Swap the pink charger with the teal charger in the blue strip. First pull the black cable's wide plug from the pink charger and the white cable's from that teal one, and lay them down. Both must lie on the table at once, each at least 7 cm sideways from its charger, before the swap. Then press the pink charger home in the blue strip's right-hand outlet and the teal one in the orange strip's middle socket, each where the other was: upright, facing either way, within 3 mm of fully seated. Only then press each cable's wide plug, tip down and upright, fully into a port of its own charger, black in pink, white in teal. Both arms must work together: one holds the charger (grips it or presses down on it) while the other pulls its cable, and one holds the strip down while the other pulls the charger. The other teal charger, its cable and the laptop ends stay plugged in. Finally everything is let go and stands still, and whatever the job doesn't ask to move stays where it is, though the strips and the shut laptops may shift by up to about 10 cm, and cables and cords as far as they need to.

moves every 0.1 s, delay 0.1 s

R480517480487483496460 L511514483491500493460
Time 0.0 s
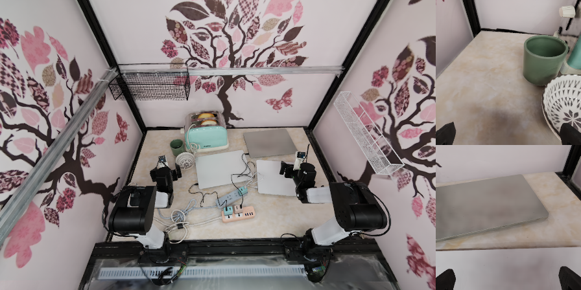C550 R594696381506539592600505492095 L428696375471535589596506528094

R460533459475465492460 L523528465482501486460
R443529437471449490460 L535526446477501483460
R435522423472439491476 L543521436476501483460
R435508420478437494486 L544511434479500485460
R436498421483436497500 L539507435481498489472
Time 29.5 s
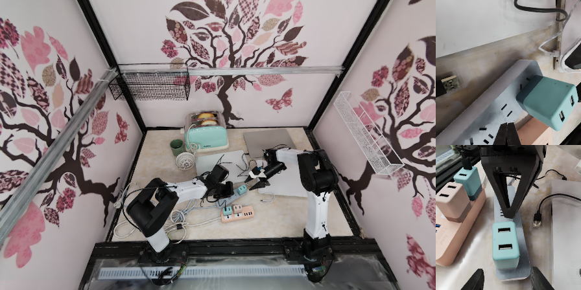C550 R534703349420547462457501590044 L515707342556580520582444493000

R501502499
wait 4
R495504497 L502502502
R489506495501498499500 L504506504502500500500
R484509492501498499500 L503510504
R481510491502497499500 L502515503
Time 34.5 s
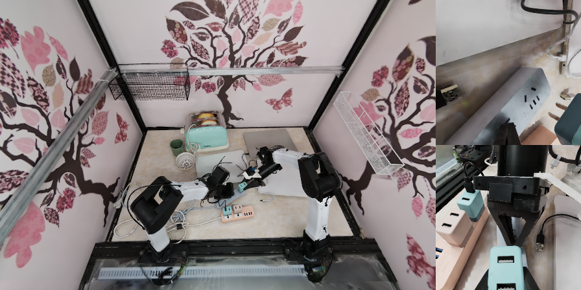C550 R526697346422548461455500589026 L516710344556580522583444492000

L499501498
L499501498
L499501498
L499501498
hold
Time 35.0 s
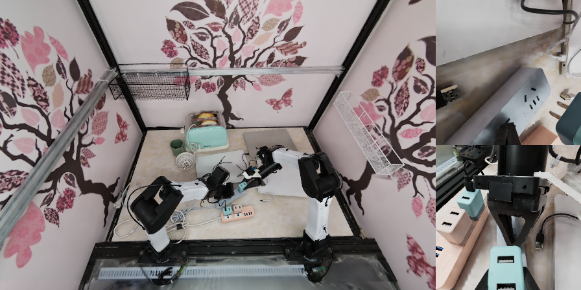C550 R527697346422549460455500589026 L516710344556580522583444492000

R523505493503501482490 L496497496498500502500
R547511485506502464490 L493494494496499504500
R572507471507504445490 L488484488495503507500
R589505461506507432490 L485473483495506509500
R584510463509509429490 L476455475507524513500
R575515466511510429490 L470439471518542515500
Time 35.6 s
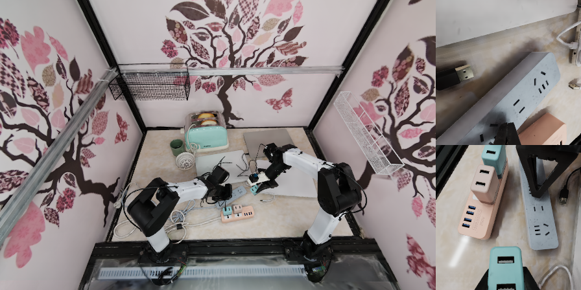C550 R547694338459587473460509591026 L511707338549586515587452489000

R558521472520512434490 L469432473531550517500
R550521480530514439490 L469435478539551518500
R539521480540512452490 L471450478544545520500
R528519483548509464490 L475461479547539520500
R512529487537503479490 L470473477549535524500
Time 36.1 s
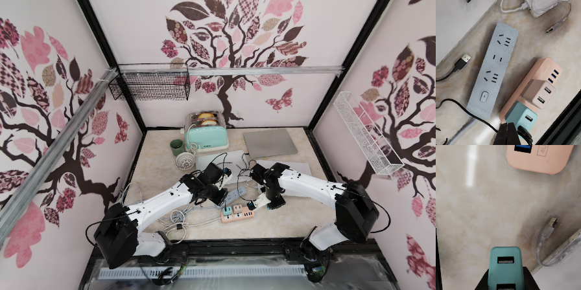C550 R561701321526597504467505594026 L503685327546585526566487426000

R497538492523499490490 L462481477550532528500
R499536495508498494490 L476483471536525515500
R506531490497496492490 L494482465521519501500
R508520492497497494490 L503485478509510496500
R506513496498498496490 L503489492504503496500
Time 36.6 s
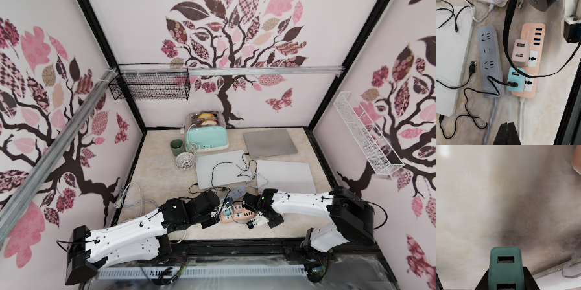C550 R562711315536592517462498592026 L497681310548578540531527409000

R504509498499499497519 L500491504503498497500
R504508499499499497519 L500492506503497497500
R504508499500499497517 L500492506503497497500
R504508499 L500491506503497497500
R504507499 L501491505502497497500
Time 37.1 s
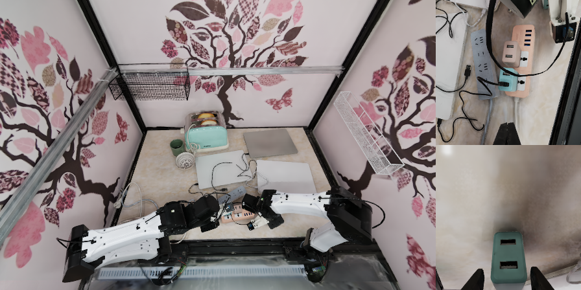C550 R563712315537592516461500592044 L497681310547578541531528409000

R503505499 L502492504502498497500
R501502501 L502493503501498497500
L503493502501499497500
L503494502
L503495501
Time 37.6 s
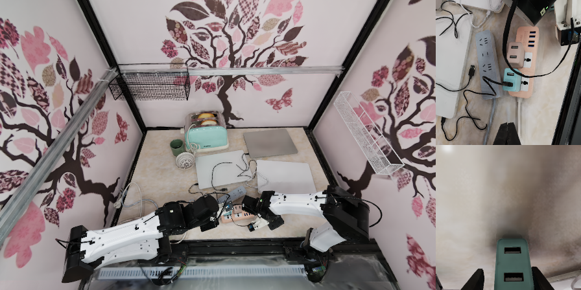C550 R563713314538591517461500592044 L497680310548577542533529410000

L502496501
L502497501
L501497501
L501498500
hold
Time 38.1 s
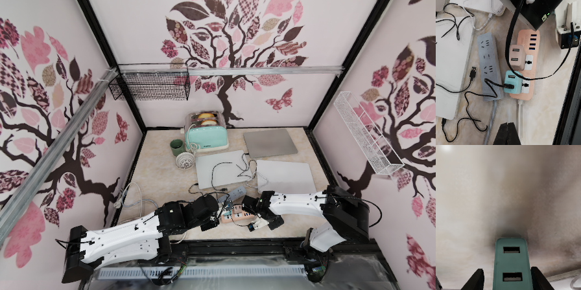C550 R563713315538591517460500592044 L497679311549576543533529410000

hold
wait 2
R506482488496502495500
R511465477492504490500
R482457475480507508500
R451456478470511529500
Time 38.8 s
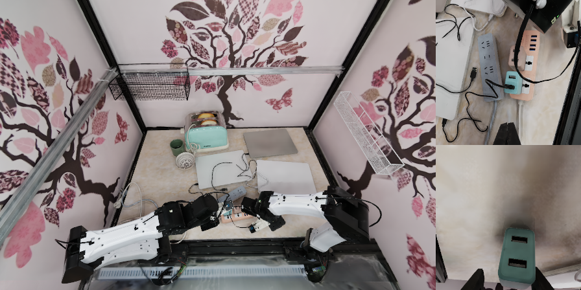C550 R563708311542590512461507592044 L497679311549576543533529410000

R430464496468512553500
R421472511470510567500
R427474522479506573500 L513497511517505507500
R427470530488504577500 L526495522534510513500
R437466532499501577500 L547507519545520521500
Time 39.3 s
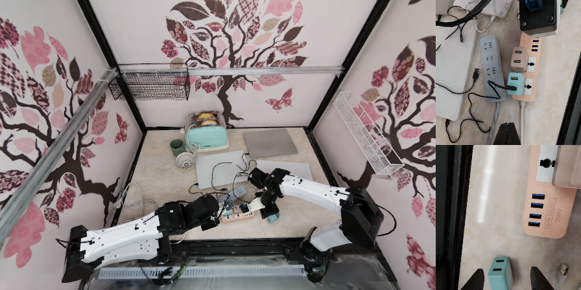C550 R542700317474594479475514596044 L500678312549573549528540413000

R444460535507500576500 L559520514549525526500
R448465539515503563500 L559535508535521515500
R450469544520507551500 L552544506519515502500
R466494519510505526500 L517552507505505504500
R482516492499501507500 L489561504498499512500
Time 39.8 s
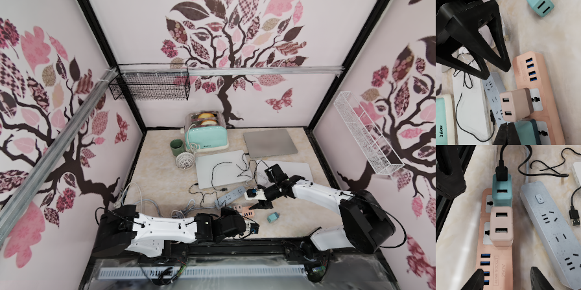C550 R530700326423564491484495599044 L520694313549564560495570429000

R489513487496498501500 L480546503497498512500
R494507493497499500500 L482531501497499509500
R495495505501501503500 L489516500498499504500
R494492507502501504500 L492512500499499503500
R494491507502501504500 L491512500499499504500
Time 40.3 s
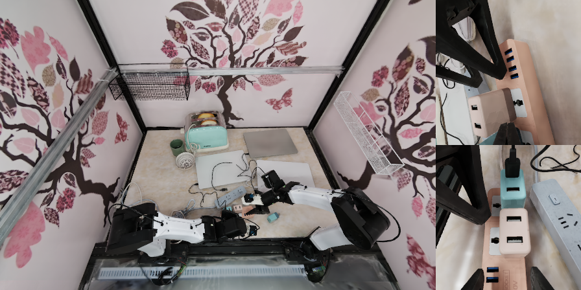C550 R529705321426565485482501598044 L517702314543568559491569428000

R494492507503501504500 L491513500499500504500
R495492506502500504500 L491512500499500504500
R496493504502500504500 L492510500499500503500
R497494503501500503500 L496505500
R497494501 L499502500
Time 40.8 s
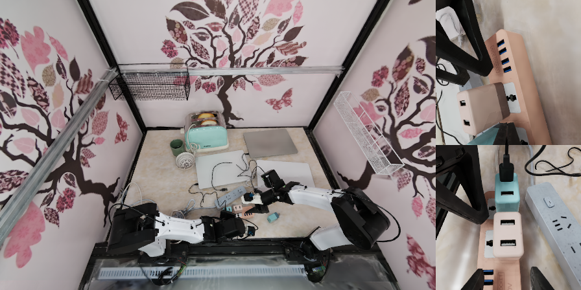C550 R528705323424564487482499598044 L515705314541570559489567427000

R498495500
R498496500
R499497500
R499497501
R499497501
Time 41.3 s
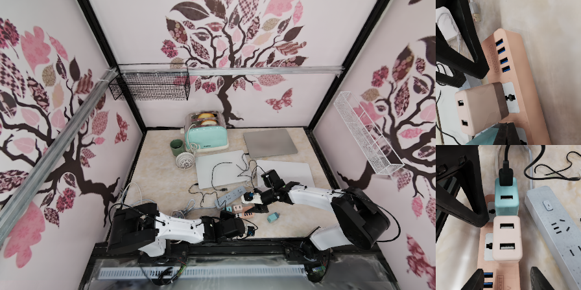C550 R527704322423563486482499598044 L515705314541570558489567427000

R499498501
hold
hold
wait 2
R495503499 L502505501500498500500
R489505498500499500500 L504509501500497500500
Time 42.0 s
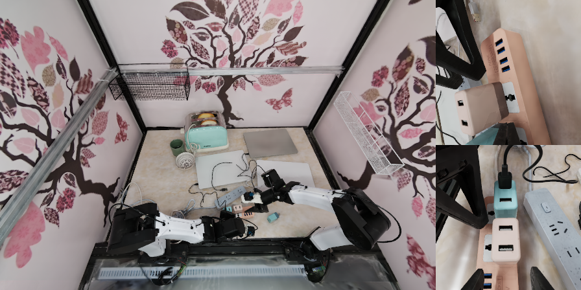C550 R527703323423562487482499598044 L515706314541570558489567427000

R484507497 L504512501500497500500
R482511497 L504509501501497499500
R485511499 L504502501501498497500
R487509502 L503500501501498497500
R492507503501502498500
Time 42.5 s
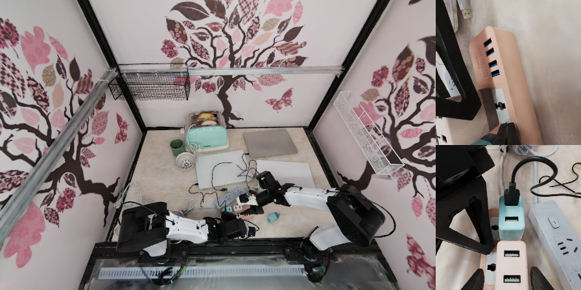C550 R521704321422561484480499598044 L516710315540570559489567427000

R496507504501502497500
R499508504501502497500
R500509503501501497500
R501509502500501497500
R501509501500501497500
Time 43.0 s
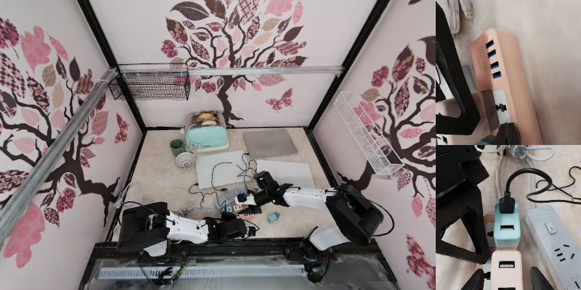C550 R519704321422561486480498598044 L516710315540570559491567426000

R501507501
R500504501
R501503500
hold
hold
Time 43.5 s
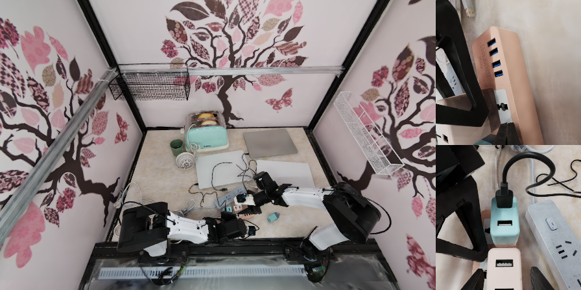C550 R519706322423562487481498598044 L516710315539570560492568427000

hold
hold
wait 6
R500501499500500500460 L497504498499501502500
R500500500500500500460 L495507496498501504500
R500500501501500500475 L486517491494502509500
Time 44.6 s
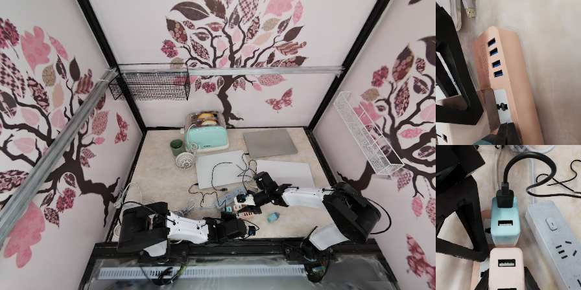C550 R519706322423562486481498598026 L516710315539570560492568427000

R500500501501500500475 L477526486491503514500
R491486503504497507475 L464538478486505521500
R483471505506495515490 L451548472482506527500
R477458506509492520490 L444552468480506531500
R472446507511490526490 L438556465478506533500
R473445507511490525490 L439556465478506533500
R474444507511490524490 L439556465479506532500
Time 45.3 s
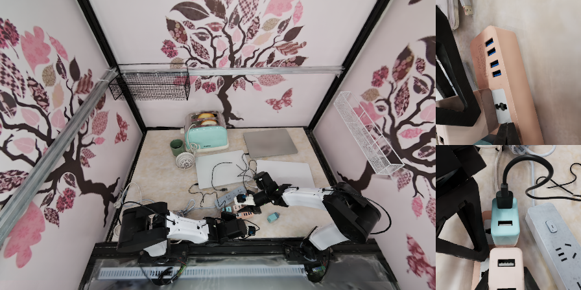C550 R519705322422561486480497598026 L515710315537571560490567426000

R478448506509492520490 L440555466479506531500
R482452506508494516490 L441555466479506530500
R489462505505497508490 L458544474484505522500
R497473504502500501490 L473533482489504515500
R506486500499502494490 L490516492495502505500
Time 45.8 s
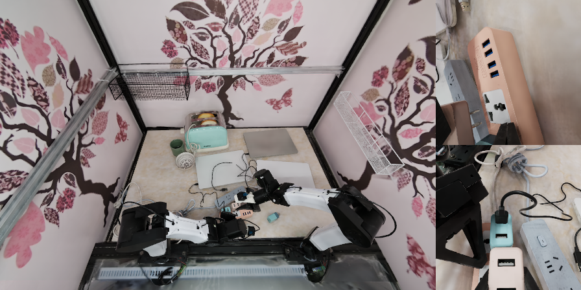C550 R516697323418556487479492597026 L515710315536572560490567426000

R512499496496503489490 L506499502501500496500
R509499498497503491490 L505499501501500496500
R505496501500502495490 L504501500
R501492503 L503502499
R498489504 L502502499
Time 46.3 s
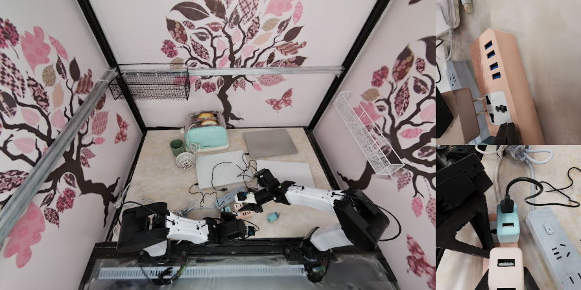C550 R520700321424563485481500598026 L515710315538570561491568427000

R497488504503500502490 L502502499
R497487504503500502490 L502502498
R497488504503500502490 L502502498
R497492503 L501502498
R499497501 L501502498
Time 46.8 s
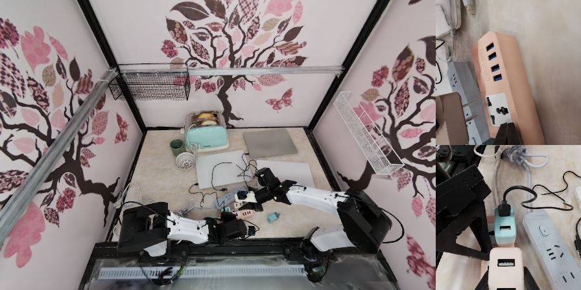C550 R519697322423562487481497598026 L516710315538570561492568427000

L500502498
L500501499
hold
hold
R512500497497486499490 L494498499499500504500
R524499493495472498490 L489494499500499507500
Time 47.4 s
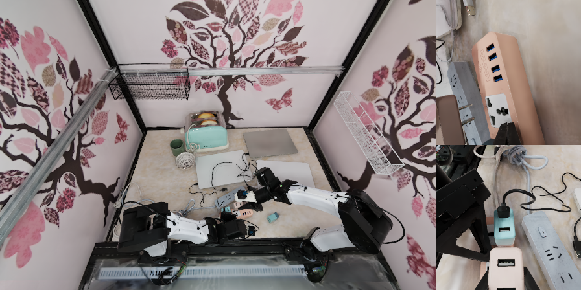C550 R520696321424563485479497598026 L516710315538569561492568427000

R529497506494466501490 L479488491498504511500
R533498512492464505490 L470481484497508514500
R522509536493479504490 L475469480499510503500
R510516557495494503490 L485460480502510492500
R503514539496500502490 L492471487503507491500
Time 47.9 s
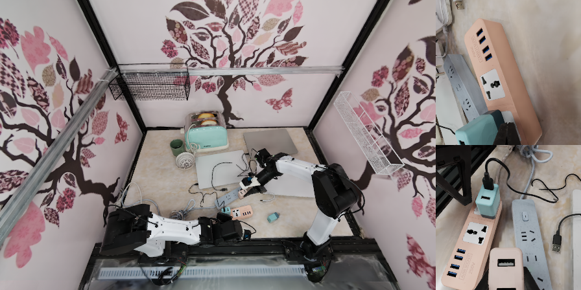C550 R526697342430564467455497589026 L509703309540574554482565426000

R501508515495500502490 L497483495503503495500
R503504493494499501490 L499492502503500499500
R502503490494499501490 L500494503
R502503491494500501490 L500493503
R502503491494500501490 L501493503503500499500
